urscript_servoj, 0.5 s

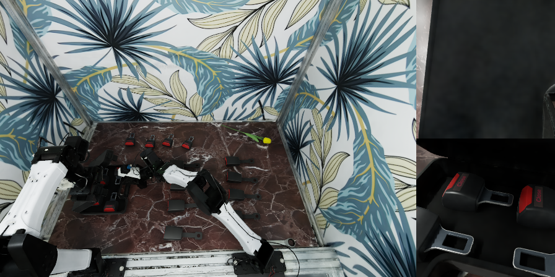R joints 48 150 116 0 -49 -30, 326 260 55, -21 91 -37, 97 24 3, 0. L joints 3 82 79 -85 2 -87, 239 312 185, 1 -4 -100, 100 0 1, 80. Camera -74 -72 894, 61 -6 -79, -4 -100 4
servoj([0.8440, 2.6216, 2.0295, -0.0051, -0.8548, -0.5276]) # right
rq_move(255) # right
servoj([0.0602, 1.4242, 1.3737, -1.4859, 0.0383, -1.5241]) # left
rq_move(35) # left

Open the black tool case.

servoj([0.8446, 2.6318, 2.0246, -0.0412, -0.8290, -0.5332]) # right
servoj([0.2043, 1.4677, 1.5352, -1.5379, -0.3568, -1.3455]) # left
rq_move(42) # left
